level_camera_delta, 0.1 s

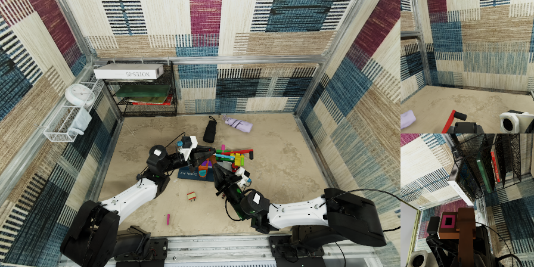R 54 608 334, -51 -15 85, -41 91 -8, 12. L 28 567 378, 96 -10 26, 27 3 -96, 14. Camera 863, -1 78 63, 100 1 0

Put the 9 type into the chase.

R500500500500500500494 L499501500501501500494
